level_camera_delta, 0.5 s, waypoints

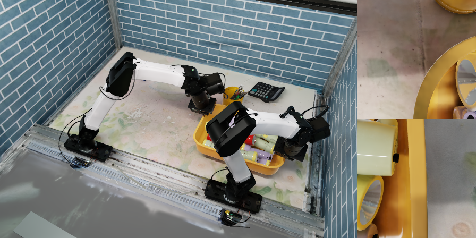R 392 888 679, 12 92 38, 90 6 -43, 8. L 116 891 899, 28 91 29, 89 -13 -44, 8. Camera 992, 0 72 70, 100 0 0

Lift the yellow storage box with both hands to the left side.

R469469512499499499492 L470465513499500497492
